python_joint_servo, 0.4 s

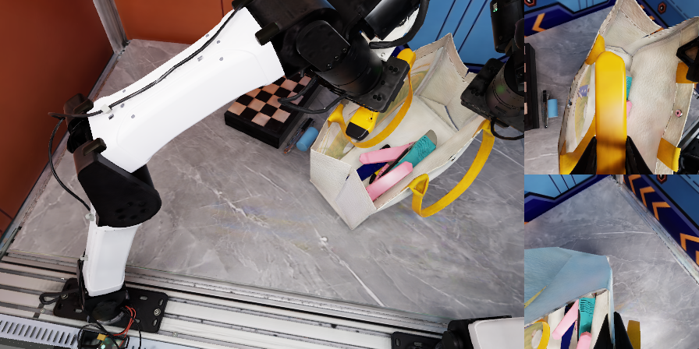R joints 13 82 92 -71 24 42, 332 -299 281, 53 -31 -79, -55 -83 -5, 4. L joints -56 116 137 -68 -7 -22, 298 -106 322, 49 -50 -72, -58 -80 16, 26. Camera -120 3 687, 55 9 -83, 16 -99 0
right.servo_j([0.234, 1.431, 1.598, -1.237, 0.425, 0.730])
right.gripper.move(0.004)
left.servo_j([-0.979, 2.028, 2.398, -1.178, -0.117, -0.376])
left.gripper.move(0.026)

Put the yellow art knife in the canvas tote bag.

right.gripper.move(0.000)
left.servo_j([-1.021, 2.126, 2.382, -0.985, -0.106, -0.322])
left.gripper.move(0.000)
